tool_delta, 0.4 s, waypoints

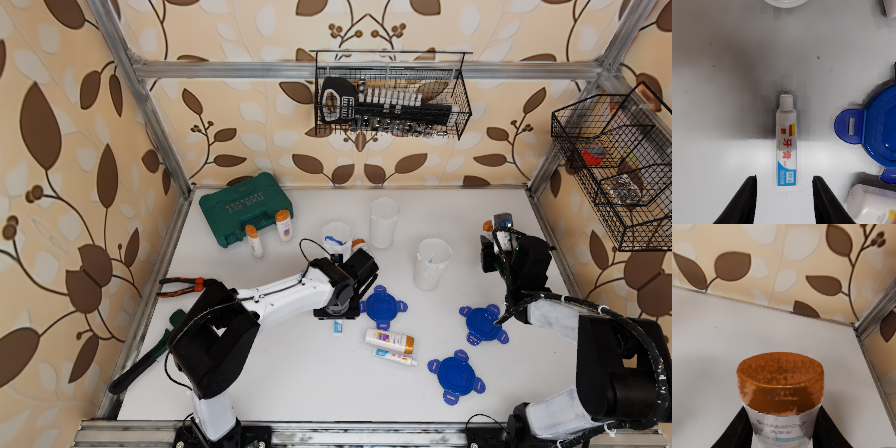R 386 747 553, 0 34 94, 98 -20 7, 41. L -5 827 399, 1 96 27, 100 -1 0, 39. Camera 887, -1 78 63, 100 1 0

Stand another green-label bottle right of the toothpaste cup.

R513499516522537517494 L500501500500500500499
